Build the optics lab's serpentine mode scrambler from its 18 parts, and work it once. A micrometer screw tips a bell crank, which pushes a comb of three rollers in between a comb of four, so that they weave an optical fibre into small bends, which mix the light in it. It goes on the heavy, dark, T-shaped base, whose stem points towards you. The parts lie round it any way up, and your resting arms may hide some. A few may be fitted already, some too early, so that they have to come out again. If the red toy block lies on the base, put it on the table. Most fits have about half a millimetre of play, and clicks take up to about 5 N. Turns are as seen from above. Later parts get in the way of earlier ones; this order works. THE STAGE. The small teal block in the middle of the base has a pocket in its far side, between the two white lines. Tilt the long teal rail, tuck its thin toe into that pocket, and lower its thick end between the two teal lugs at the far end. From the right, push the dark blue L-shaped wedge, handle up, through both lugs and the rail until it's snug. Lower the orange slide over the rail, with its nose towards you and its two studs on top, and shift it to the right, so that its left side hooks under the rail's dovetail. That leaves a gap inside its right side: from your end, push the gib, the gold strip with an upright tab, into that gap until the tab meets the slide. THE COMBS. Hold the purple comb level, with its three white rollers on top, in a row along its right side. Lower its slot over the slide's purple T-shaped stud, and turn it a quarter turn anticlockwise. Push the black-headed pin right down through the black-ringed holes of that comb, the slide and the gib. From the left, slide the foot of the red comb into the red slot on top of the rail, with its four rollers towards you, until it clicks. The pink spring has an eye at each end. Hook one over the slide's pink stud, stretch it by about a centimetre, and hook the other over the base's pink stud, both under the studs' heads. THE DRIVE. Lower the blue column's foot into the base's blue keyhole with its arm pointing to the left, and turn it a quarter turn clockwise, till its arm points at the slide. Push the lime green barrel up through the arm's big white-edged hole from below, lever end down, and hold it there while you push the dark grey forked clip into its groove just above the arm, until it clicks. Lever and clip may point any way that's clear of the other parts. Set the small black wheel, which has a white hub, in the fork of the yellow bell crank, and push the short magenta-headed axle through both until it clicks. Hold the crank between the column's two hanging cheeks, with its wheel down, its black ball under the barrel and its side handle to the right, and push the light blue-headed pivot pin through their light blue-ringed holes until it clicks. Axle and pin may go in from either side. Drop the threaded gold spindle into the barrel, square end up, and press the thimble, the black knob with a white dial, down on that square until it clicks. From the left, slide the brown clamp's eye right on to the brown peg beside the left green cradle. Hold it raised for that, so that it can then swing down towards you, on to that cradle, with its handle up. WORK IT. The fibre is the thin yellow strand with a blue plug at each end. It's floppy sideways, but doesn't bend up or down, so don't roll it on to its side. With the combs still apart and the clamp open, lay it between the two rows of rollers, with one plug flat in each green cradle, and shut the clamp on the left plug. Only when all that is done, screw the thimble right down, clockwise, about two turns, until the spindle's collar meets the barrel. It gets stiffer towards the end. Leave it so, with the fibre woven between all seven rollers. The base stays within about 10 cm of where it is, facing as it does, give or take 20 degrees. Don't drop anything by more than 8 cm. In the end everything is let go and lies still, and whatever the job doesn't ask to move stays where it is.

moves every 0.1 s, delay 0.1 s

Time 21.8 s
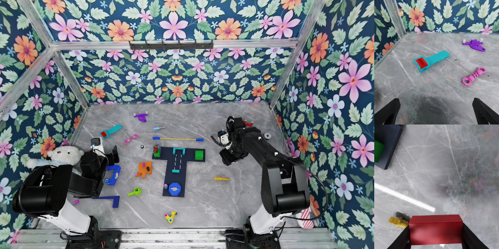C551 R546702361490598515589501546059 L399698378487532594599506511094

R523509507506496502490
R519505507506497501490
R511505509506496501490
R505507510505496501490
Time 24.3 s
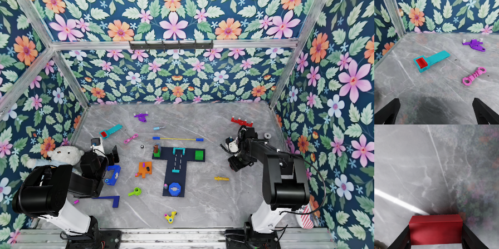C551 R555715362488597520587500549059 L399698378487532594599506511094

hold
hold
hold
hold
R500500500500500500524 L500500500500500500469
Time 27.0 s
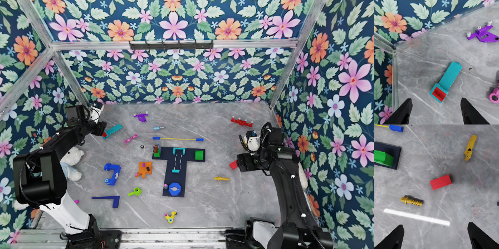C551 R558679345482589542598513515082 L389683407502569572591529470063

R499482471502517510500 L489515503479521500500
R497492480500512508500 L491521494479523498500
R498499487498508506500 L493525490478524496500
R498503493498505504500 L495529484479525494500
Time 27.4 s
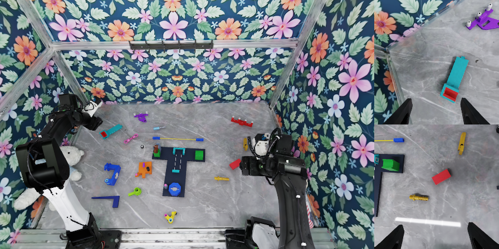C551 R558674339481586547598520504082 L382685412511580559583526450063

R499503495499503502500 L496530481480525492500
R500503497499503502500 L499533476483524490500
R500503497 L502532476486521488500
R500503497 L505529477488518488500
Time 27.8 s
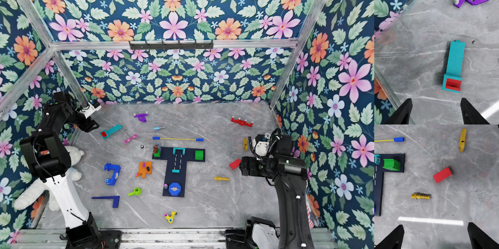C551 R558674339480587546598521501082 L377694410525587543571514431063

R500503497 L507521482492514490500
R500501498 L510516487494510491500
L512512491496507493500
L511511495497505493500
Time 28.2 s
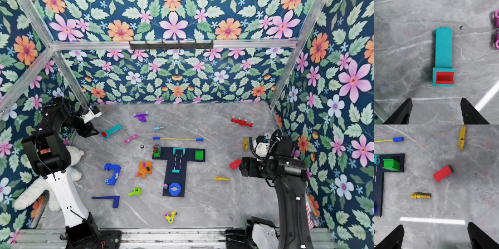C551 R558675338480587546598522500082 L378699407533588535564506424063

L510512497498503494500
L510513497498503494500
L510514498498503494500
L511516497497503494500
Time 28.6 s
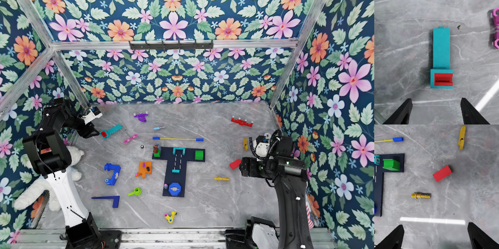C551 R558675338480587546598522500082 L378700407534587535563507423063

L511515496496502494500
L510513495497502494500
L508510495497502495500
L508509495497502495500
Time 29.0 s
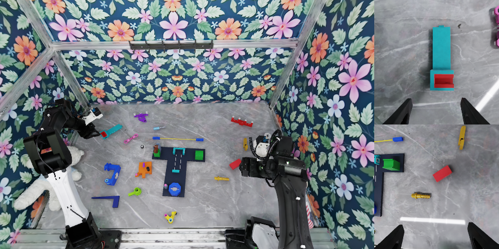C551 R558675338480587546598522500082 L378702407534587534563506422063

L508508495497501495500
L508508495497501495500
L507507495497501495500
L506506495497501496500
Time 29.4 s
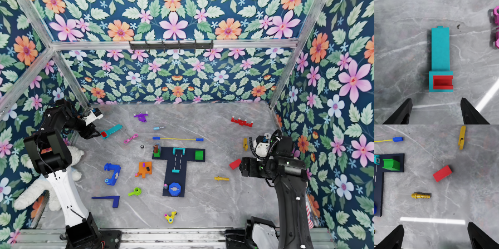C551 R558675338480587546598522500082 L379703407537587534562504422063

L505504496498501497500
L503501498
L501499499
hold
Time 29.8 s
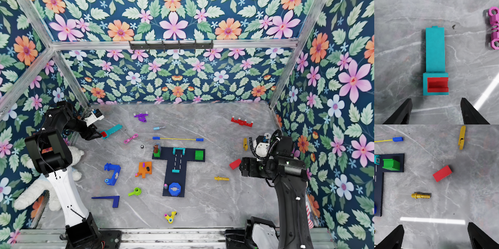C551 R558675338480587546598522500082 L380704406539586532562501421063

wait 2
L502505504500499501500
L505511506
L506513508501498501500
L505515509
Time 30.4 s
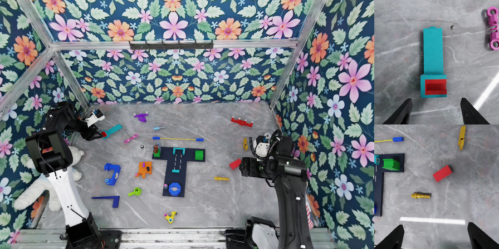C551 R558675338480587546598522500082 L382706406540586531561500421063

L502514510501497501500
L499511510501497501500
L497508508501497501500
L498507507501497501500
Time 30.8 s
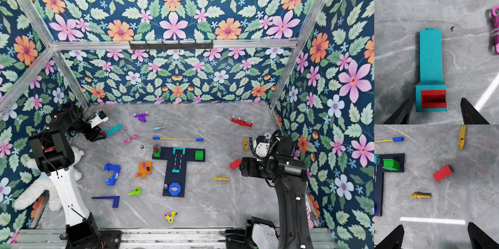C551 R558675338480587546598522500082 L384710408540586531561500421063

L499507507501497502500
L501509507
L501509507
L499507507
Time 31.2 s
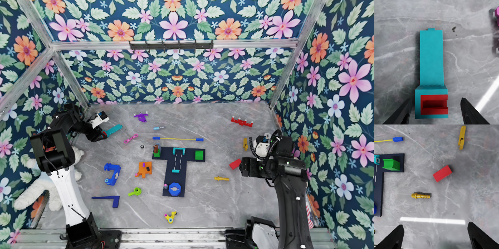C551 R558675338480587546598522500082 L385711408540586532562500421063

L496506506
L495504504
L495503504
L495503504
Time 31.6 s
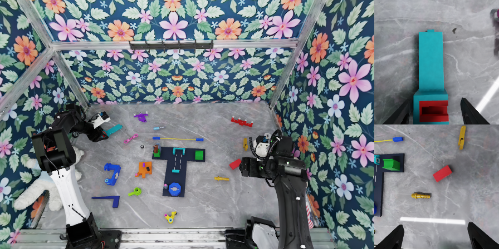C551 R558675338480587546598522500082 L385712409540586532562500421063

L495503504
L495503503
L496502502
L497501501
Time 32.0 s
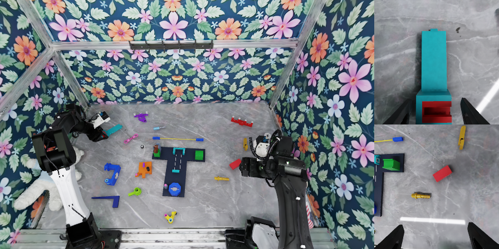C551 R558675338480587546598522500082 L384713409539586532563501422063

hold
hold
hold
hold
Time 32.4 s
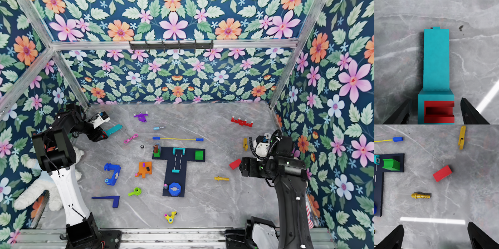C551 R558675338480587546598522500082 L384713410538587533563502423063

L501499500500501499468
L501499500500501499468
L501499500500501499483
L501499500500501499491
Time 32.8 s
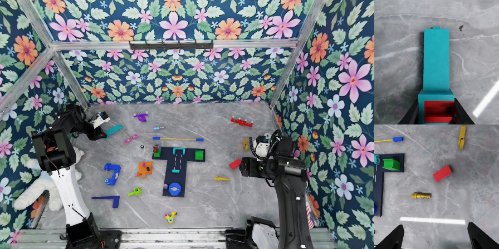C551 R558675338480587546598522500082 L384713410538587533563502423040

L501499500500500499491
L501499500500500499491
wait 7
L502488500
L502477500500501500490
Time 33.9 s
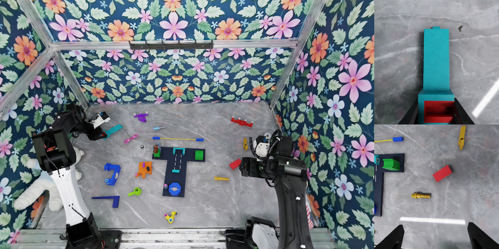C551 R558675338480587546598522500082 L384713409538587532563500423040

L516464493501506500490
L529455485501512501490
L540456478501516501490
L544453476503517501490
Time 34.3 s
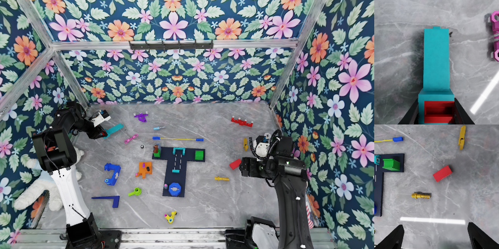C551 R558675338480587546598522500082 L390707407541587526558497418040

L541455476504517501490
L526466481504512501490
L525472481503512501490
L528475478503513500490
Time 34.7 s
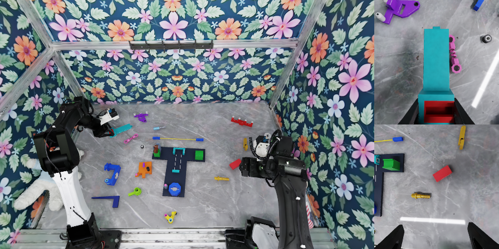C551 R558675338480587546598522500082 L402699402545587521545499411040

L534472475503515500490
L528472481504513500490
L531471481505513500490
L532473479504514500490
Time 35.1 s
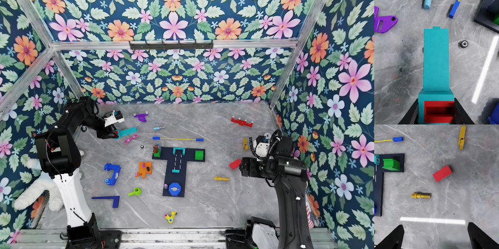C551 R558675338480587546598522500082 L411695396547587515533499405040

L535474474503515501490
L526476480504512501490
L529477478504513500490
L530479477503514500490
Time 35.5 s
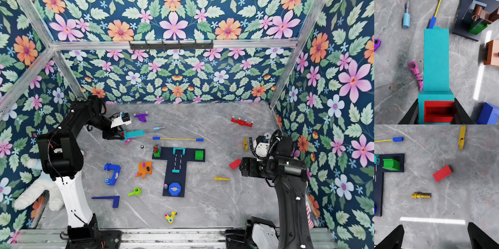C551 R558675338480587546598522500082 L422692391549587509519499402040

L534479474503515500490
L525480479503512500490
L529481477503513500490
L530481476503514500490
